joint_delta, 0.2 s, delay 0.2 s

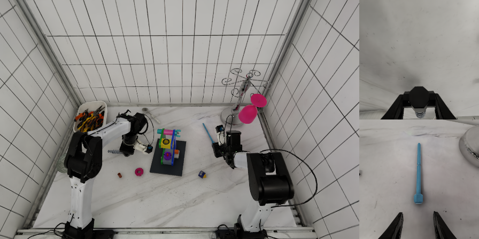R joints 2 100 42 15 -11 -10, 420 -257 47, 71 22 -67, 29 -96 0, 43. L joints -22 125 97 -67 -17 73, 385 206 45, 2 30 -95, -99 11 1, 38. Camera -126 -65 893, 65 0 -76, 0 -100 -1

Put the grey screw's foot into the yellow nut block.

L500477502482497499462
